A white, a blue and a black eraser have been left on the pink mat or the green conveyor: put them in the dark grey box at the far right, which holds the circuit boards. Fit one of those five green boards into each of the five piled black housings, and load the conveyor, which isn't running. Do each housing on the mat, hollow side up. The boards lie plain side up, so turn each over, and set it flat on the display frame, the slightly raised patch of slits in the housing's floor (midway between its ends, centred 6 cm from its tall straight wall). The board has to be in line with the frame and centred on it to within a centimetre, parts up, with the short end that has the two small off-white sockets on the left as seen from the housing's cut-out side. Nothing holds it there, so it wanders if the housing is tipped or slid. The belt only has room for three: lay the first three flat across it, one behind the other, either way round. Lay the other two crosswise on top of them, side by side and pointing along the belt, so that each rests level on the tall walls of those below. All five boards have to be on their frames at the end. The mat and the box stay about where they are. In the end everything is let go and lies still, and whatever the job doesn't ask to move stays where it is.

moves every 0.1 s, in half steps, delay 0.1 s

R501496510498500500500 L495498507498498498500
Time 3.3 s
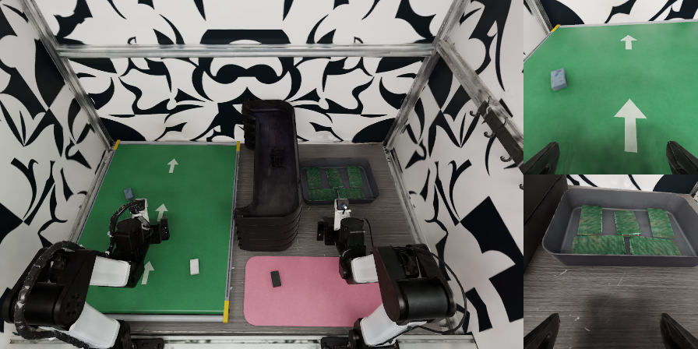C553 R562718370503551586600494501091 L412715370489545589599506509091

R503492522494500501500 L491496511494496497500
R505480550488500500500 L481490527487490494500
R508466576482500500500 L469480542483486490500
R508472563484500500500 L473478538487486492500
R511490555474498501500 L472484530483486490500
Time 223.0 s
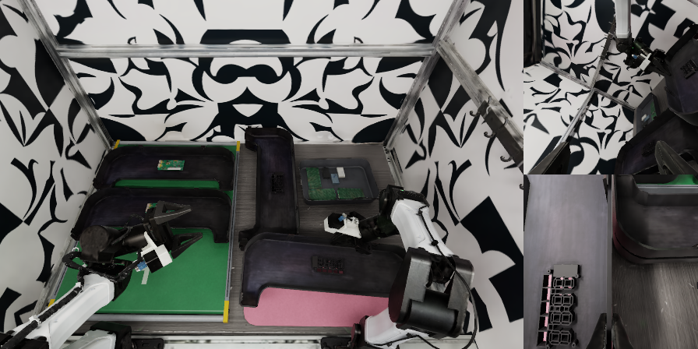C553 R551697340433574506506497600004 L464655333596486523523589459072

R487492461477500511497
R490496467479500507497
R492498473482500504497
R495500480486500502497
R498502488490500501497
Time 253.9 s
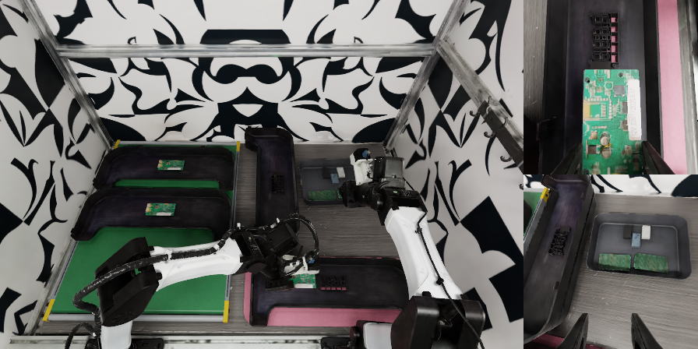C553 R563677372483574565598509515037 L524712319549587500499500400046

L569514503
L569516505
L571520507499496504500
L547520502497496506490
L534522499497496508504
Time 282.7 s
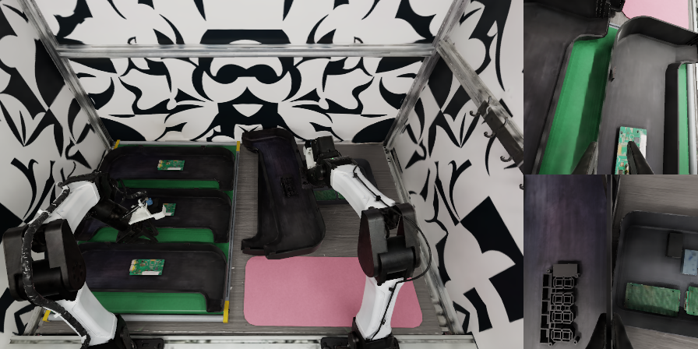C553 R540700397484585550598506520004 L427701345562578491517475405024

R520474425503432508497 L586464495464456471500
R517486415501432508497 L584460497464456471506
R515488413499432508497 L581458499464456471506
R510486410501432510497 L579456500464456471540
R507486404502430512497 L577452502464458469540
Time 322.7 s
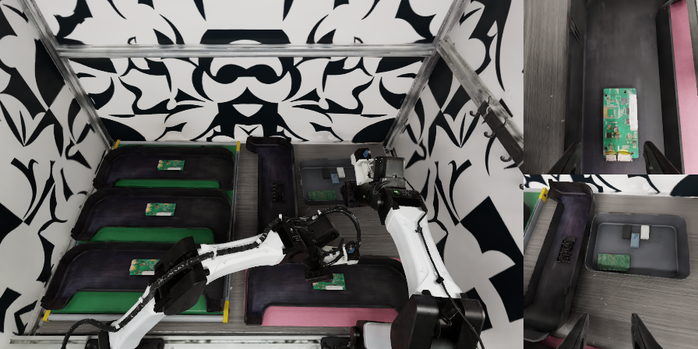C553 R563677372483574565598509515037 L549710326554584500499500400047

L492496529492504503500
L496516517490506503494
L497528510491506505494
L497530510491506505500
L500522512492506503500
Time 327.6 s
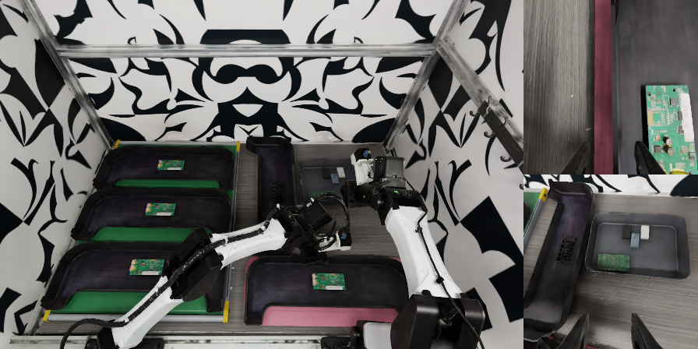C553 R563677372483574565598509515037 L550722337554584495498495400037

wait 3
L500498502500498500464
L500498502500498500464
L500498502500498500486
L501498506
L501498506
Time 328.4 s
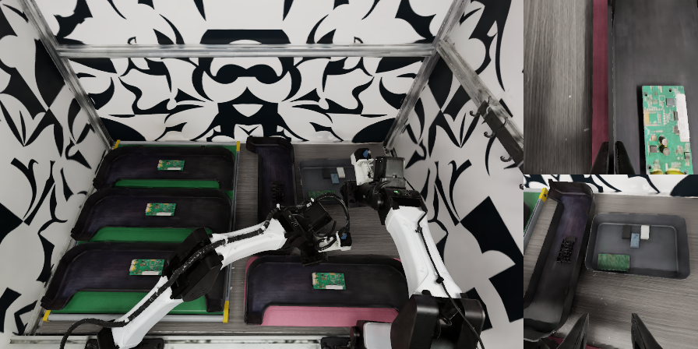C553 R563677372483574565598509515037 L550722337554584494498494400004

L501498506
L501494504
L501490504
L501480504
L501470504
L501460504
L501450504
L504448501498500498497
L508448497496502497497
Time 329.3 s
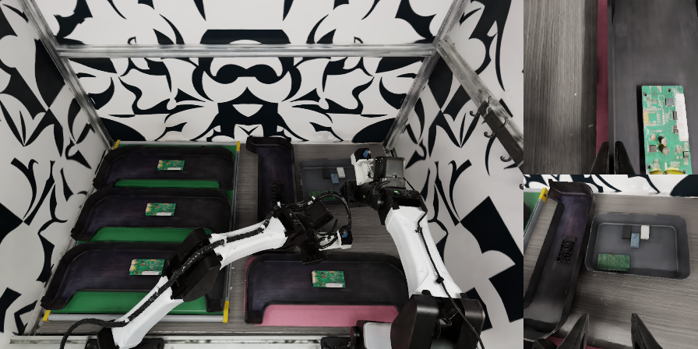C553 R563677372483574565598509515037 L549719338552585496500496400004

L511456492491502495497
L511460489491504493497
L510462487491504491497
L510462487493504491497
L512462486492504489497
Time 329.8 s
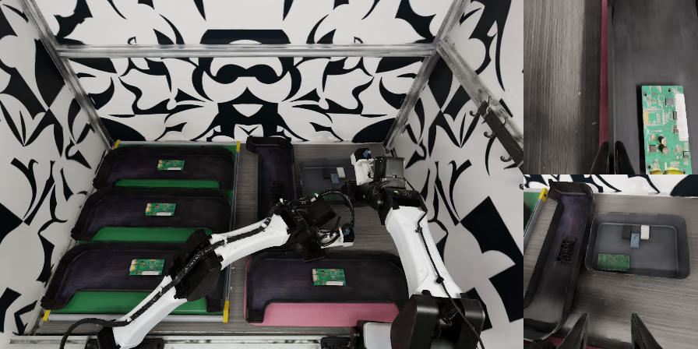C553 R563677372483574565598509515037 L549718339550587496501495400004

L512462486492504489497
L513464488494506489497
L513466490494506489497
L511470492497504490497
L508476497499502494497
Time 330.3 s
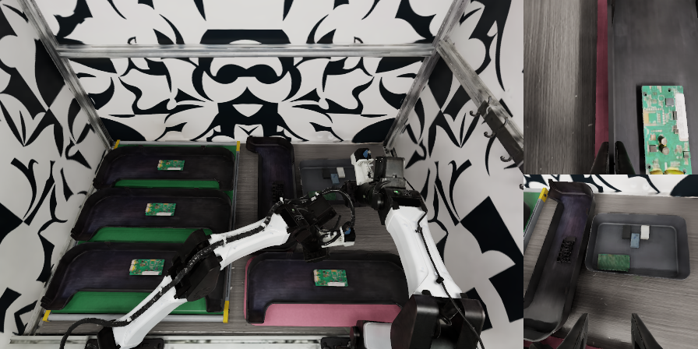C553 R563677372483574565598509515037 L550716337552585493500492400004

L502484500
L500486502
L500488502
L500488502
L500488502
L500488502
L500490502
L500490502
L500490502
L500490502
L500492502
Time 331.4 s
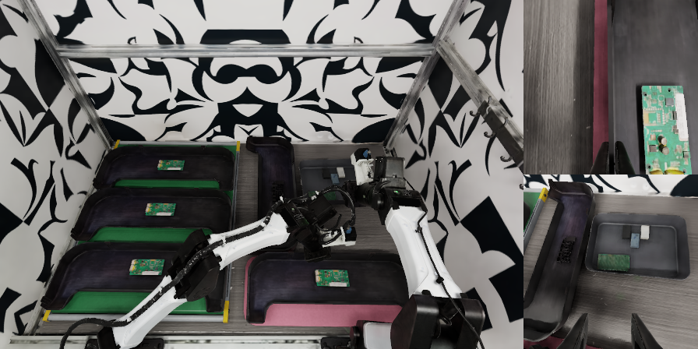C553 R563677372483574565598509515037 L551715337553585492499491400004

L500496502
hold
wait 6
L496494499
L489484495500502500497
L475462491
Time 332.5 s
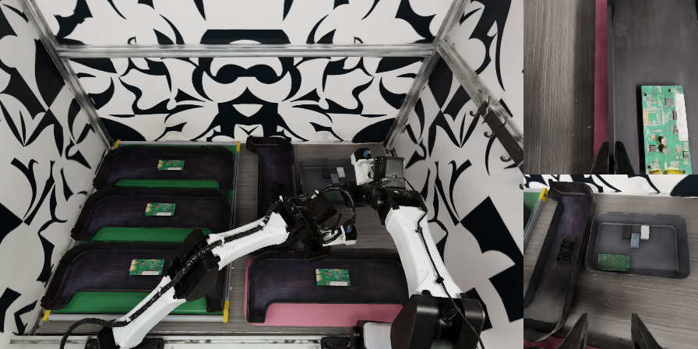C553 R563677372483574565598509515037 L551713337553584493499492400004

L462442485500504500497
L444432485
L436434490
L434450493
L427468500497498504497
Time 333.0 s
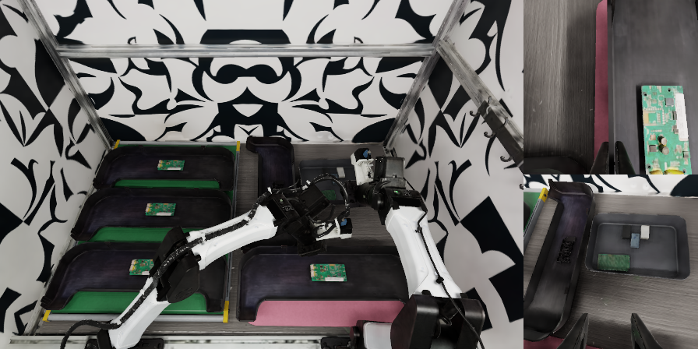C553 R563677372483574565598509515037 L544698336556583495499494400004

L422484502495496507497
L418490505493494507497
L418492517495490505497
L416496523496488503497
L415502527496486503497
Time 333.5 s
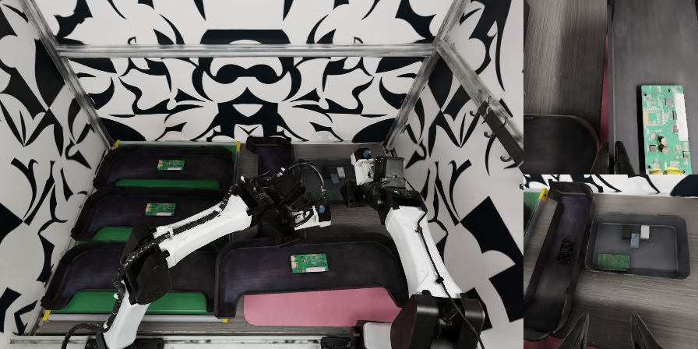C553 R563677372483574565598509515037 L528690339554584498506493400004

L444508520496490501497
L449512523498490500497
L447516527498488498497
L431520529498484500497
L445516525498486500497
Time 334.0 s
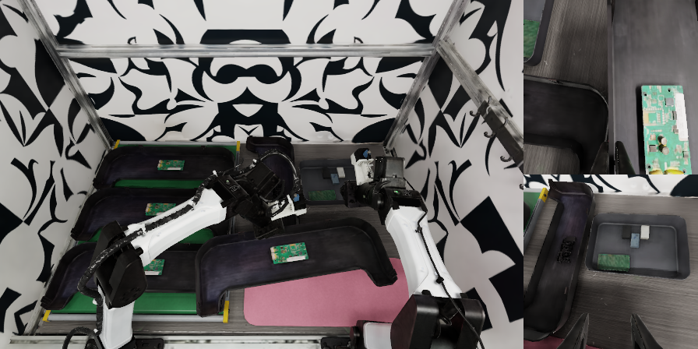C553 R563677372483574565598509515037 L514688344554584503517493402004

L444514532498484498497
L442514534500482498497
L430522536498480500497
L443522528496484501497
L442520532498482500497
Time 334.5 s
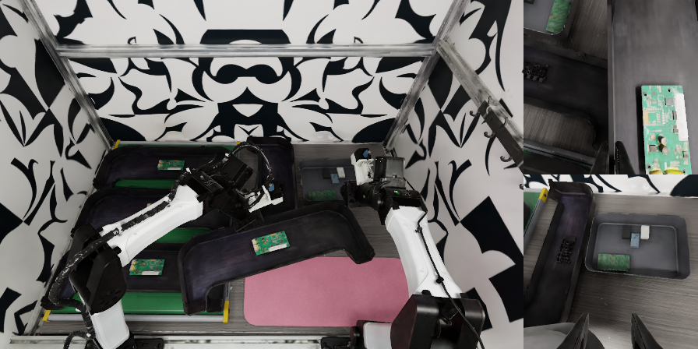C553 R563677372483574565598509515037 L500687351553584510529493405004

L439522530498482500497
L428524532496478501497
L441524526496482501497
L439522530498482500497
L437522529498482500497
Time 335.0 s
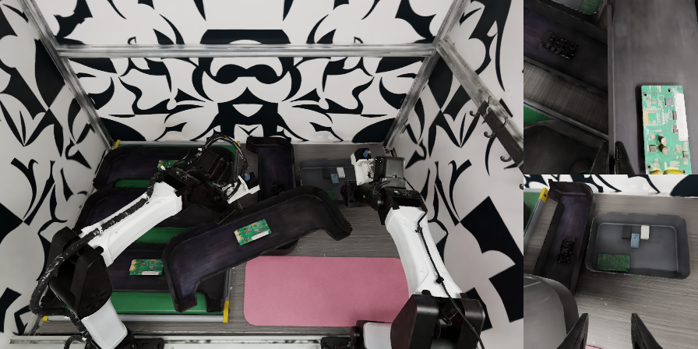C553 R563677372483574565598509515037 L486687358552584518542493410004

L427524530496480501497
L441524524496484501497
L439524524496482501497
L436526523496482501497
L427526524496480501497
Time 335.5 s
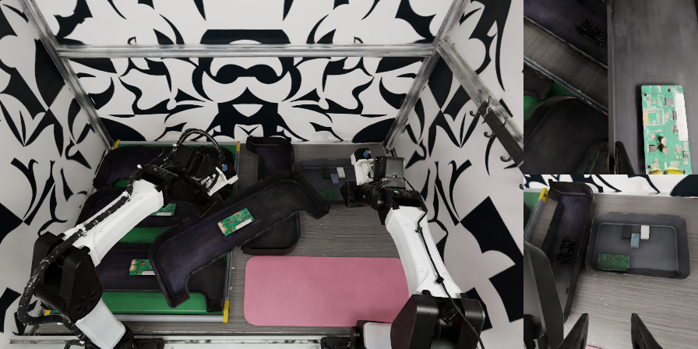C553 R563677372483574565598509515037 L473687364549583525554493416004

L440524520496482501497
R497504504 L438524522496482501497
R491506507498502500500 L438526522496482501497
R487510512 L427528526496478501497
R490510513 L438528520496482501497
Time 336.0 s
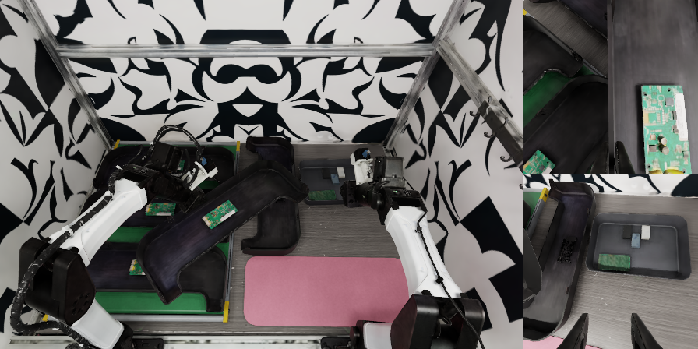C553 R562678372483574565598509515037 L459687369545583532565493425004

R489518524496504499500 L436526521496480501497
R482524531496506499500 L436526523496480501497
R473530540494508497500 L427528526496476501497
R480518535498508498500 L438528520496480501497
R480516543499510496500 L434528521496480501497
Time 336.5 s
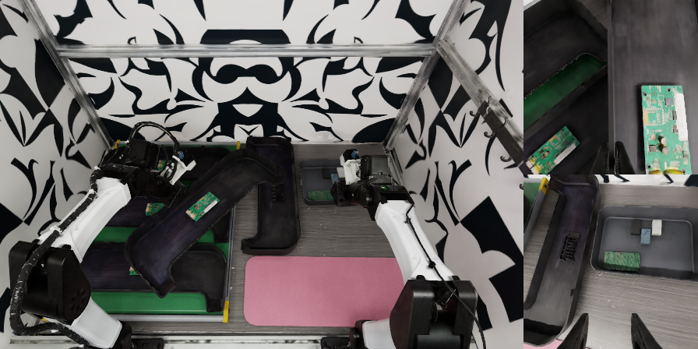C553 R557683375482578560598510516037 L444687374540583538576493436004

R478520547499512496500 L432528521496480501497
R465528557497512496500 L423530524496476501497
R474526546497512496500 L436528521496480501497
R478526545499514496490 L436530523496480499497
R476526548501514496490 L432532523494480499497
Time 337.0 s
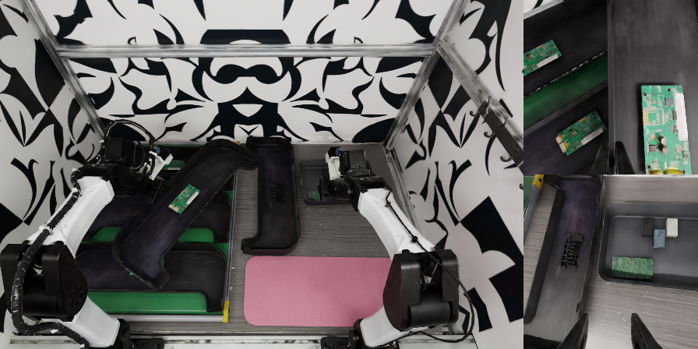C553 R550690382484581557599510513035 L430687378533583545585494448004

R467530555499514496495 L423534528494476499497
R474526546499512496500 L435534527494480499497
R474528546499514496493 L435536529494480499497
R474528546501514496493 L432536533496480499497
R465536553501514496495 L420536537496476501497
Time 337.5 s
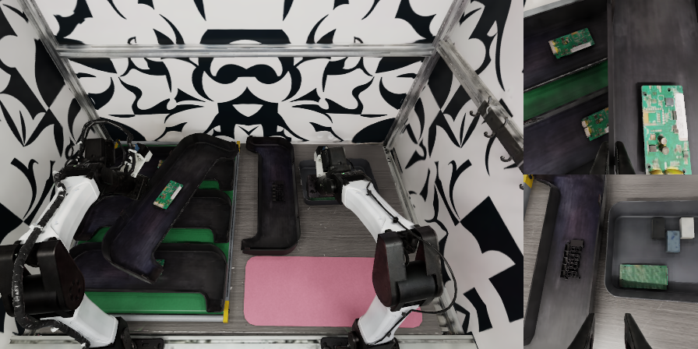C553 R543696388488582555599509508023 L416688381527583548592493460004

R473532542501512496500 L432536533496480501497
R477532539501514496500 L430536532496480501497
R477530541503514496500 L425540530496480499497
R470534548503514496500 L416542533496478499497
R475532540501512496500 L429540530496480499497
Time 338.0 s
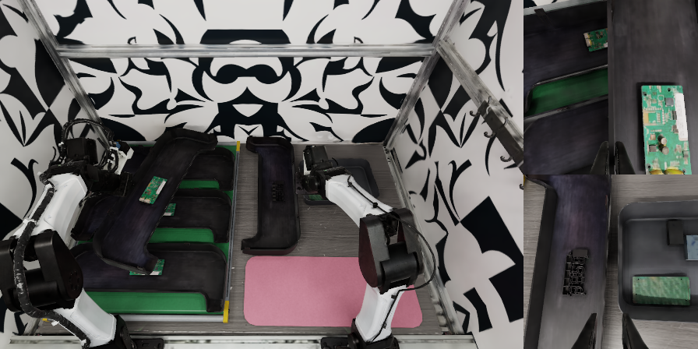C553 R536704395491583555600508504021 L402689384520583552596493474004

R484530530501512496500 L429542530496480499497
R491524525503512496500 L429542528496480499497
R492522527503510496500 L425544530496480499497
R491522523503508496500 L431544525496482501497
R496518519503508496500 L440544522496484501497
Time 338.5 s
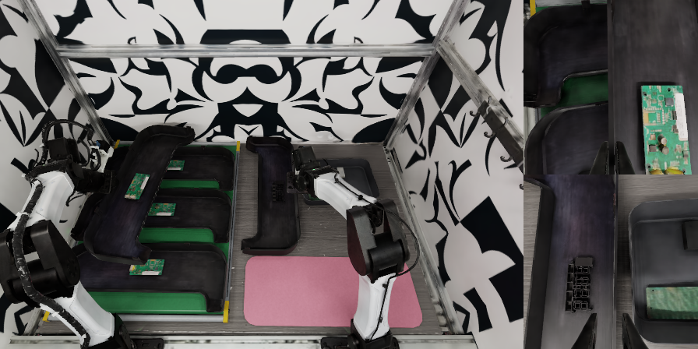C553 R531709399493584554600507501021 L388691387513583554599492487004

R500514514503506496500 L452542520496488501497
R504510512503506496500 L458540522498490498497
R504512512501506496500 L460540521498490498497
R503516510501504496500 L464538519498490498497
R503516508 L470538518496492499497
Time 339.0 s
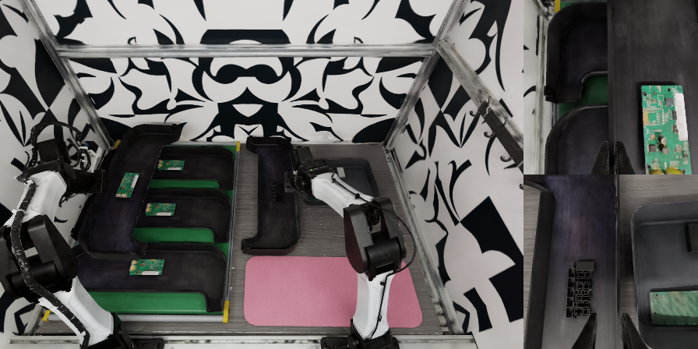C553 R531710400494583555600507500021 L380693388509583555600493494004

R503514508 L474536520496494501497
R505512505 L472538518496494501497
R504514503499504496500 L470540516496494499497
R504514503499504496500 L472540514496494499497
R504514503 L478538513496494499497
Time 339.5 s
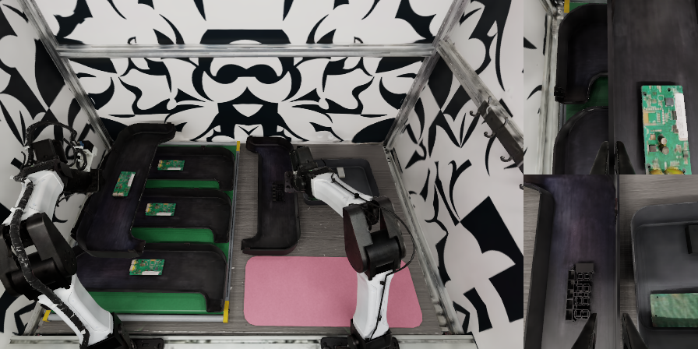C553 R531710401494583556600507499021 L376693389508583555600493497004

R502510502 L486536514
L490536513
L490536513
L490536513
L491532511
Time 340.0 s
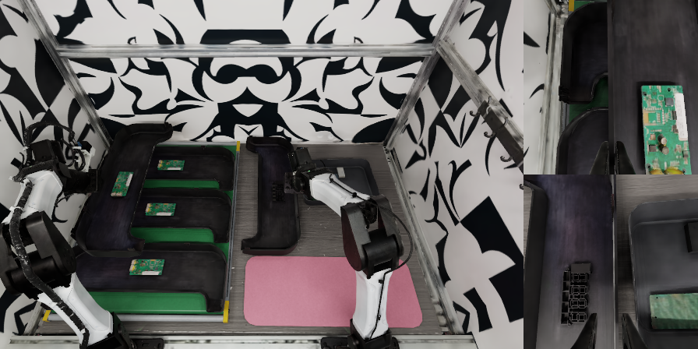C553 R531712401496583556600506498021 L375695390507583555600492499004

L495520507
L497504504
L498496502
L500496502
hold
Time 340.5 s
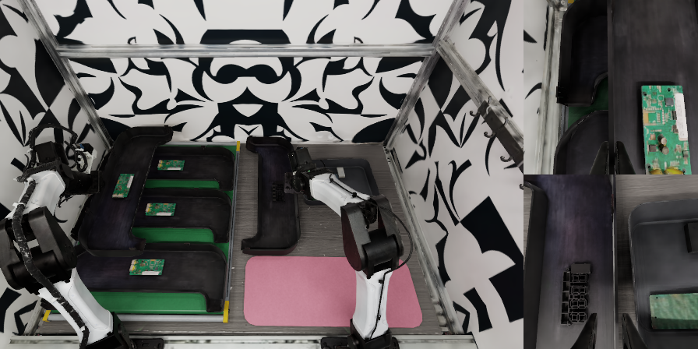C553 R531712401496583556600506498021 L374699391507584554600492500004

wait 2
R500504502 L502502498
R503508504 L502508498
R505518505 L502518498
R507530509 L502528498
R509540507 L501536496
R509542505 L503544492
